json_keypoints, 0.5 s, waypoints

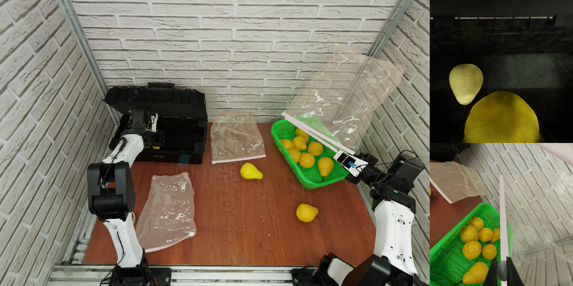R 329 -361 282, 88 39 -28, 45 -50 73, 10. L 523 320 131, 64 -5 -77, -7 -100 1, 55. Camera -120 64 895, 63 0 -78, 0 -100 1
{"right": {"points": [223.8, -407.5, 314.8, 322.4, -353.3, 270.7, 336.0, -368.4, 292.7]}, "left": {"points": [446.4, 325.9, 222.6, 520.6, 282.2, 130.9, 525.7, 357.5, 130.1]}}

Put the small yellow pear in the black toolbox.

{"right": {"points": [223.8, -407.5, 314.9, 324.7, -355.8, 274.4, 333.8, -365.9, 289.1]}, "left": {"points": [506.9, 325.4, 182.7, 562.7, 294.4, 77.2, 565.7, 350.7, 77.4]}}
